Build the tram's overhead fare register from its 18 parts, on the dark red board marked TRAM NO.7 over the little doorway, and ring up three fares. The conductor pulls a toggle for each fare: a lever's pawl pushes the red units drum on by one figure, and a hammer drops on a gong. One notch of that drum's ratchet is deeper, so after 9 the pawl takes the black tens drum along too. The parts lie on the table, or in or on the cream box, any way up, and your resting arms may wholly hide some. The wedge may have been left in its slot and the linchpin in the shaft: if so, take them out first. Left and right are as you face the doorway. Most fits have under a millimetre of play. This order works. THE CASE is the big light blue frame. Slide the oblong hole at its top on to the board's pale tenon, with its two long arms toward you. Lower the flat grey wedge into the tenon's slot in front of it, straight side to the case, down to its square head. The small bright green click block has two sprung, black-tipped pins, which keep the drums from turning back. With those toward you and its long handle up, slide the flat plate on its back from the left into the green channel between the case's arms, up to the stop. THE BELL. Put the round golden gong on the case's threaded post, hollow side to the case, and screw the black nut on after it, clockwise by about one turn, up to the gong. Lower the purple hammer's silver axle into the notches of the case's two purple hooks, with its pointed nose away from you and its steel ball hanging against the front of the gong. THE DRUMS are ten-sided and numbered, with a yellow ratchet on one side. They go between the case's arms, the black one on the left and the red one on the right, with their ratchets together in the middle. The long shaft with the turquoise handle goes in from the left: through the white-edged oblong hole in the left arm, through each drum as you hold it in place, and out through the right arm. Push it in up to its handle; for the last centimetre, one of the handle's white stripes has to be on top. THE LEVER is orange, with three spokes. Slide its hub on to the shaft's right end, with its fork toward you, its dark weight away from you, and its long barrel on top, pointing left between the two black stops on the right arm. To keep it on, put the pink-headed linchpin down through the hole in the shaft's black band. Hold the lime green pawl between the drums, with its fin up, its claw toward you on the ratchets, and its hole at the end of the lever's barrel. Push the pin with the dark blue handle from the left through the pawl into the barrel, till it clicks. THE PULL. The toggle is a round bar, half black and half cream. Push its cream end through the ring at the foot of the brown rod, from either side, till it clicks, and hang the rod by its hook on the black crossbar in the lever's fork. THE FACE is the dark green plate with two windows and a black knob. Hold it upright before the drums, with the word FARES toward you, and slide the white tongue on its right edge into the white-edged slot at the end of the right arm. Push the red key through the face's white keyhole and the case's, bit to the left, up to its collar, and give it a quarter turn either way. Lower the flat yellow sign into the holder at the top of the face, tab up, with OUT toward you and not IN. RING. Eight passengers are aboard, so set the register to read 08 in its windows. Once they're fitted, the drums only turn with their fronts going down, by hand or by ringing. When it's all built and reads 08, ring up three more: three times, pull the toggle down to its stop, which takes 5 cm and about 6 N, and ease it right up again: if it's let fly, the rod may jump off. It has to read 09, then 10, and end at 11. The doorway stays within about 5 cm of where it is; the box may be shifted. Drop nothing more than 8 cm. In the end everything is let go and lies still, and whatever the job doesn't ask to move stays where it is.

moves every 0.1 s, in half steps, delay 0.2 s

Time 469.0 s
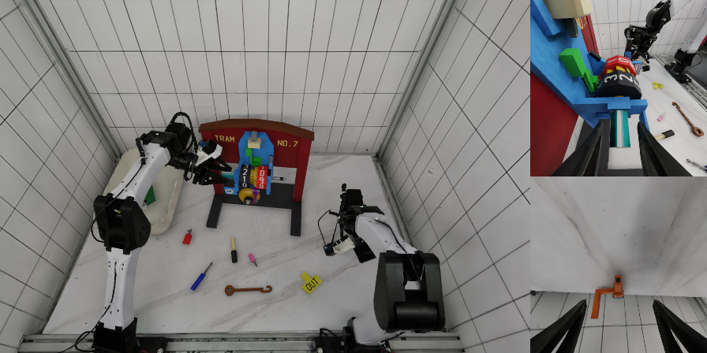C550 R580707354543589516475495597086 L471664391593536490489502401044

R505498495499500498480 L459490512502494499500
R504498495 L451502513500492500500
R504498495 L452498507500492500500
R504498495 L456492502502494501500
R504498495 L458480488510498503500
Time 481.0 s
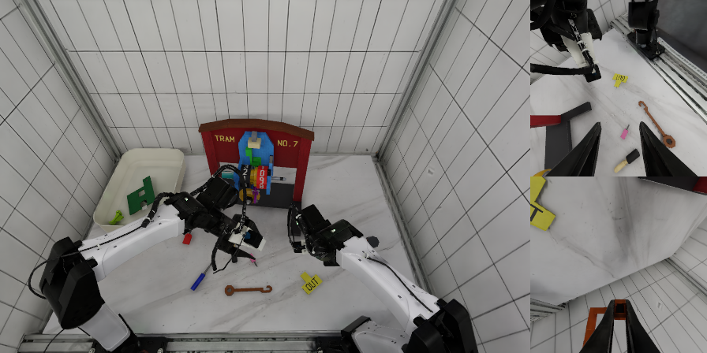C550 R555686343546577545494452588012 L495676335573567484457527414050

R487460459549502495490
R469464477543488493490
R450470494534476491490
R438476506526468489490
R459478512520478489490
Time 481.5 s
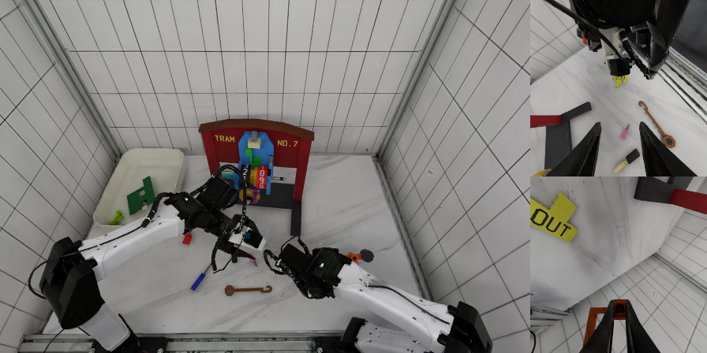C550 R547685332542566562489436576012 L495676335573567484457527414050

R451482513518476488490
R437482511514470487490
R441482511514470487490
R433484510511468489490
R425482508513466489490
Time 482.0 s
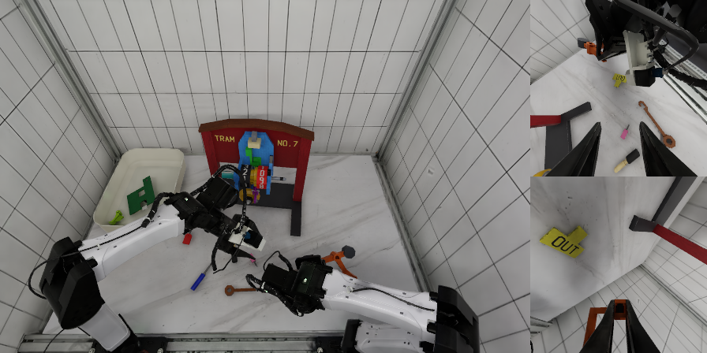C550 R536687331533563571471436571012 L495676335573567484457527414050

R431480508513468489490
R422480503513466491490
R417476500513464491490
R423476499512468493490
R418478496514466494490
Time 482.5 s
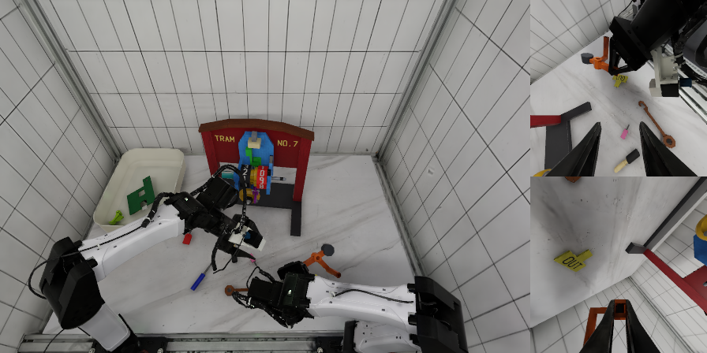C550 R524690329522562575452440564012 L495676335573567484457527414050

R415480491514464494490
R422478491514466494490
R415480493514468494490
R410480496512468493490
R407482497512468493490
